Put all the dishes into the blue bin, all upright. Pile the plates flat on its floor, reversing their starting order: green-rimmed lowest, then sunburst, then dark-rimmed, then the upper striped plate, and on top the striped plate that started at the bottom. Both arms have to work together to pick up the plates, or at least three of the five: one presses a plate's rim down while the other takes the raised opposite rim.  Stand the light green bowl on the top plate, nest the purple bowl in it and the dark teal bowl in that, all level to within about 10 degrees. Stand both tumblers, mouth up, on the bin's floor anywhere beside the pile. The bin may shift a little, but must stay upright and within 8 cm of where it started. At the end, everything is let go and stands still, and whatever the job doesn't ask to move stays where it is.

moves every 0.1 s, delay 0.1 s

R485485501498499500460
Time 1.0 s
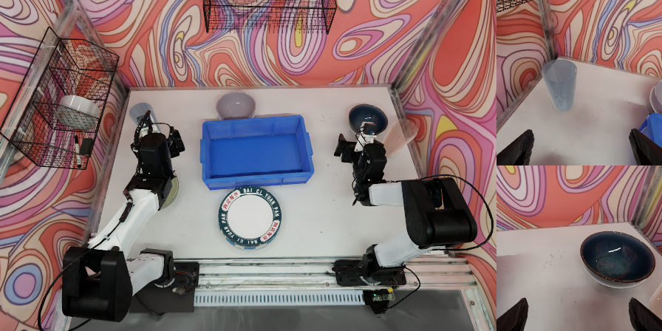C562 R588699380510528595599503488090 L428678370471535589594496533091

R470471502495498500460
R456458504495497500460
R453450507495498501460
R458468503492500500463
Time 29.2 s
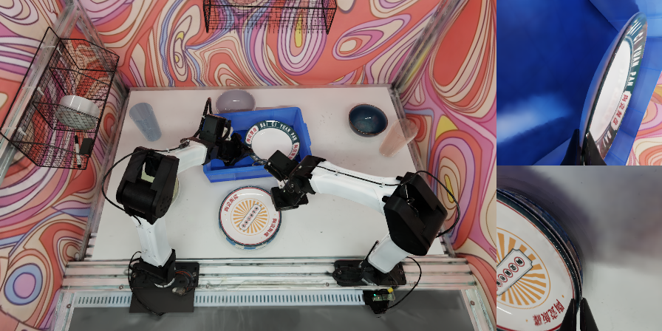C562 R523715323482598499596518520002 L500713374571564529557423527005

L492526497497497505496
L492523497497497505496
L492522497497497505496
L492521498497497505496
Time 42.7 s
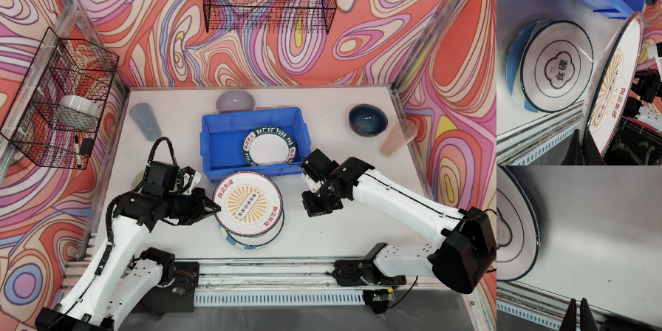C562 R544704315482598498596518521003 L477687312573566516564425516005

hold
L503500514500498500496
L506500528500496500496
L509499540501495499496
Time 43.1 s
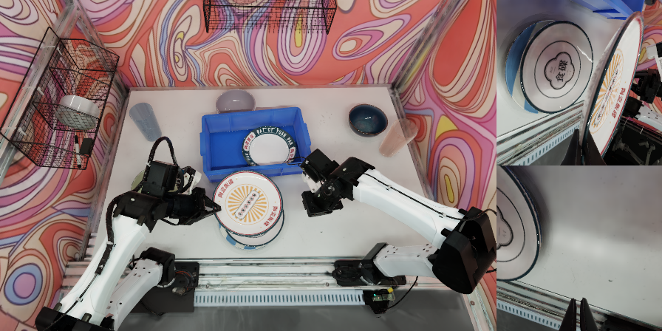C562 R544704315482598498596518521003 L478687313573566516564425516005

L510498547501494499496
L510496548503493499496
L510493549504492498496
L510494550504492498496
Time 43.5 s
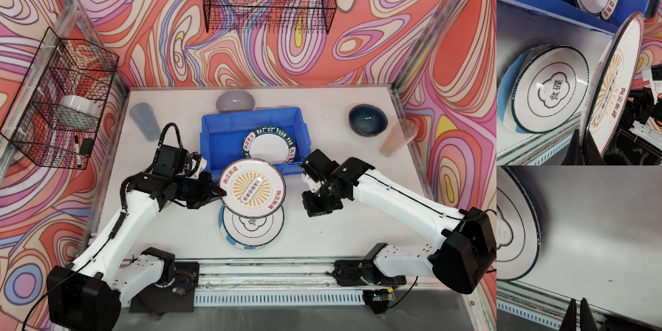C562 R544704315482598498596518521003 L481688326573566516563425520005

L509496550503492499496
L509497550503492500496
L509496550503491500496
R488504504500502500500 L508496551503491500496
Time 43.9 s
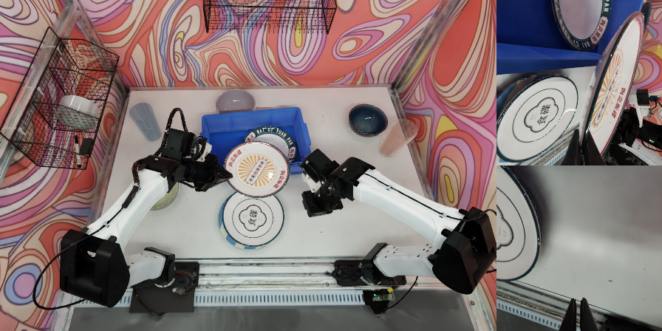C562 R544704315482598498596518521003 L485688340574564520560424523005

R477508507500504500500 L507497551503490500496
R468512510500505499500 L507499551503490500496
R465516511500506499500 L507501550503490501496
R466517512500507499500 L507502551504491501496
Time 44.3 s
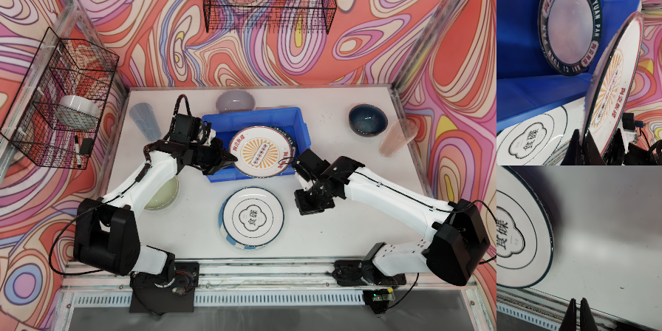C562 R537705316481598499596519520003 L489688354574563524557423527005

R467517513501508499500 L506502551504492501496
R474520511501506499500 L506501547504493502496
R482524509501505498500 L506501544504494502496
R492525506501504498500 L507508532503495504496
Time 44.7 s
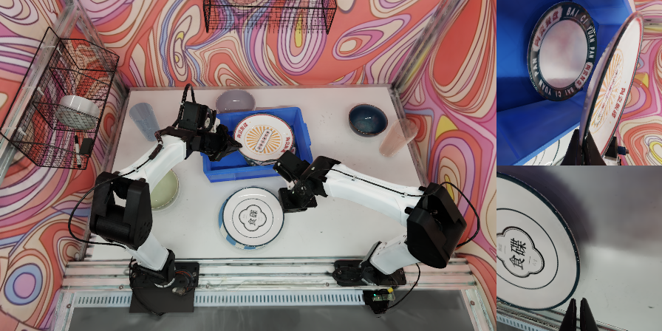C562 R527709319480598499597520515003 L492690367573563526556422529005

R497525503501503498500 L508517522502495505496
R501521500501501497500 L509526511501496506496
R504518498500501496500 L511530506500496506496
R505515497500500496500 L510534505501496506496
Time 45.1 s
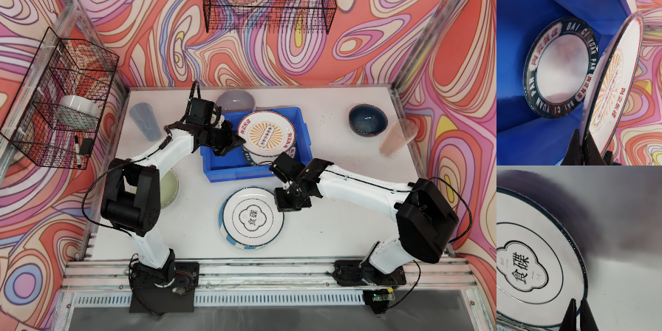C562 R524713321478598501597522513003 L495695373572564527557423530005

R506514497499500495500 L508538504501496506496
R507514496499500495500 L503532503501495506496
R507514495499500495500 L501530503501495505496
R507512495499500496500 L499526504502495504496
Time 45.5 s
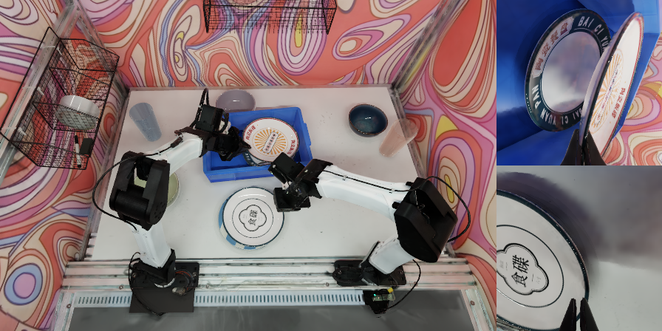C562 R524714321479598502597521513003 L499704372570566526559425530005

R505507497499500497500 L500524505502496503496
R502502500 L500524503502496504496
L500522502501496504496
L499519501501496504496
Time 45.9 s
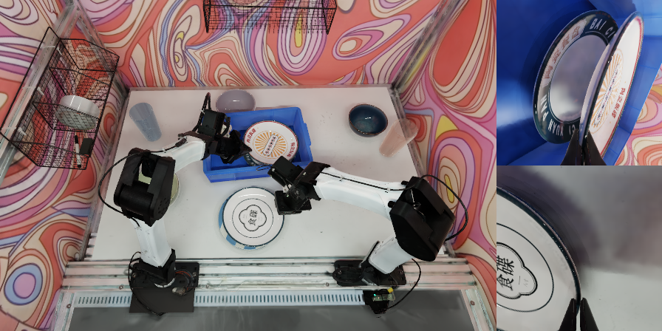C562 R526716320482598501598518512003 L499709373570567526560426530005

L499517501501496503496
L498517501502496503496
L498518500501496503496
L498518500501496504496
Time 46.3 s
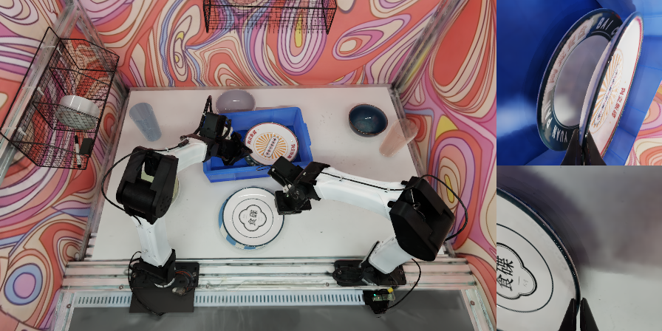C562 R526716320482598501598518512003 L500712373570566527559425529005

L498515500501496504496
L498512500501496504496
L497510500501496503496
L497509500501496503496
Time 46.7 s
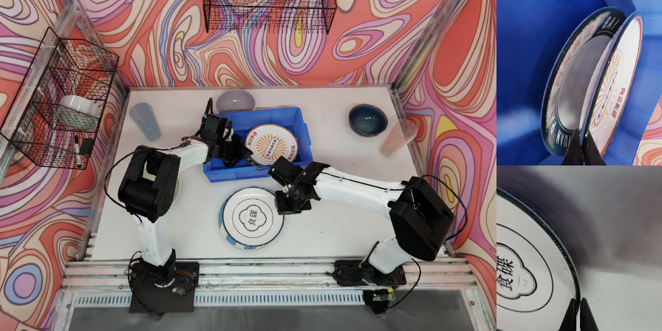C562 R526716320482598501598518512003 L500714373570566527560425529005

L497510500500496504496
L496510499500496504496
L497509499500496503496
L497507500500497503496
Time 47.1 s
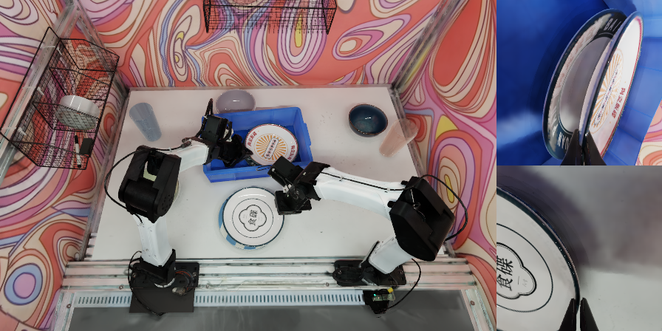C562 R526717320482598500598518512003 L500715374569566528560425529005

L497506499499498503496
L496505499498498503496
L496505498498498503496
L496505498498499503496
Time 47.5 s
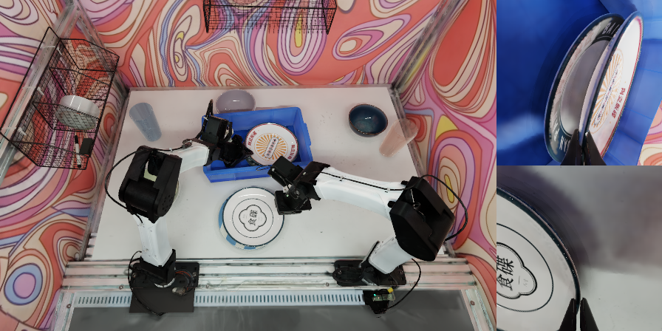C562 R526716320482598501598518512003 L501715374569566530559425529005

L496505497498499502496
L497505497497499502496
L497504497497499502496
L497504497
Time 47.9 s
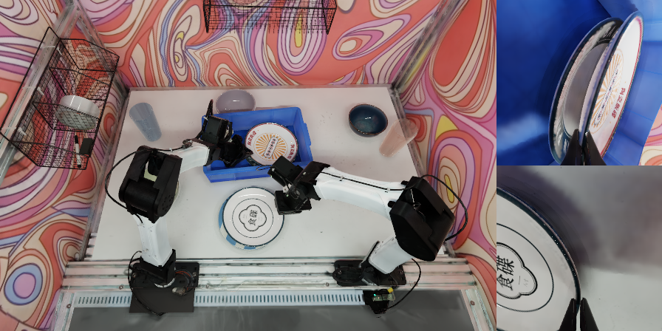C562 R526716320482598501598518512003 L500715374568567531560425529005

L498503497
L498503497
L499502497
L499501498
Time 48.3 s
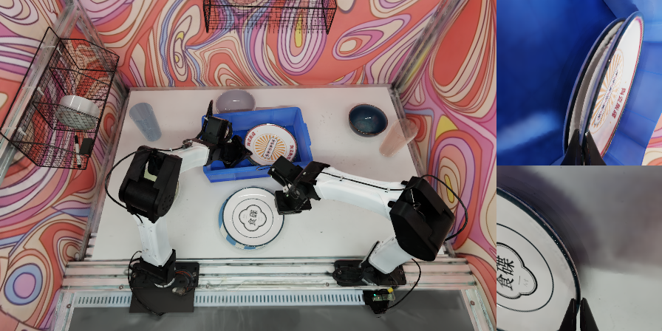C562 R526716320482598501598518512003 L500716374567568531561426530005

L499501498
L500501498
hold
hold
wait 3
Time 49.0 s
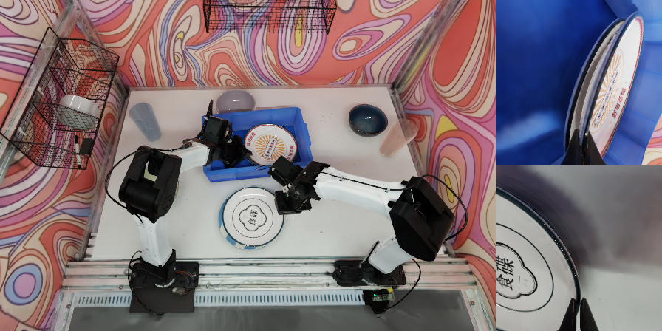C562 R526716320482598501598518512003 L500716374567568530561427531005

hold
hold
R498500500 L500501499500501500524
R497499500 L499501499500501500524
R497500500 L497496499499501504518
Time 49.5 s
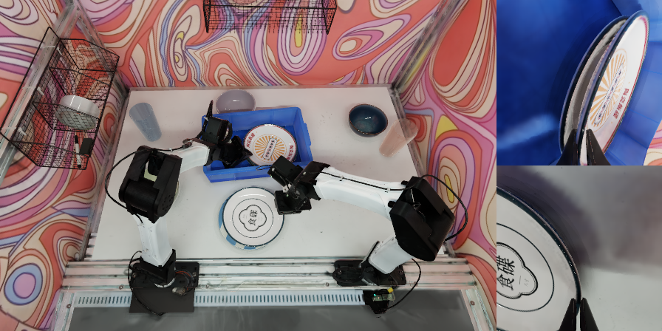C562 R526716320482598501598518512003 L500716373566569529561428532018

L493495499498500508500
R500502498 L487487496498500507500
R500501498 L481479494501501505500
R500501498 L483465495504501499500
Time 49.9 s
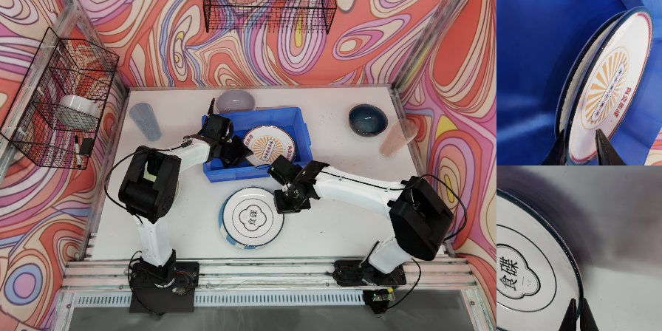C562 R525716321482598501598518512003 L498716371563573525565432535027

R500501498 L488452500508501495500
R500501498 L496443504511502490500
L502453503510503490500
L503456496508506491500
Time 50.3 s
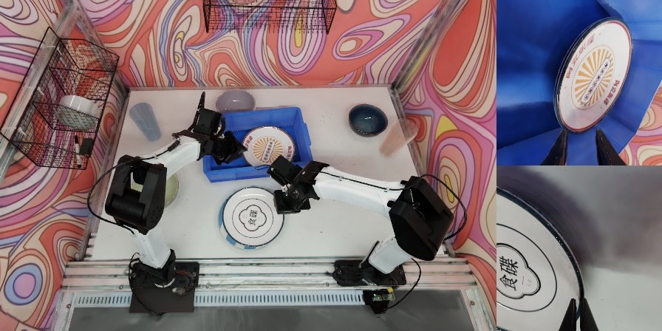C562 R525716320482598501598518512003 L494705370563572528563431535027

L502456490506508493500
L500449486507509493500
L501453492508507493500
L499457485508509495500
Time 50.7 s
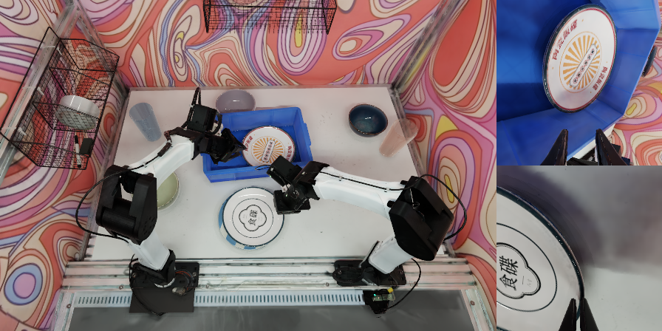C562 R525716320482598501598518512003 L493696366567570526562429532027

L497465476505511498500
L497471477504510499500
L495476473505510499500
L493483469505510499500
